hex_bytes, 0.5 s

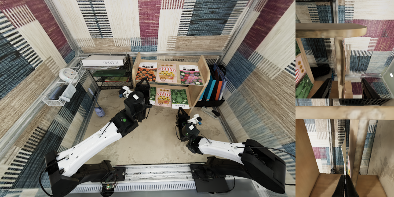R 211 573 370, 6 -3 100, 2 100 2, 2. L -18 367 393, 13 -2 99, 0 -100 -2, 47. Camera 799, -1 78 63, 100 1 0

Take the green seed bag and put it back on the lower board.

83A88F84A7CC84B7EBFFF8107FC88A800800800785
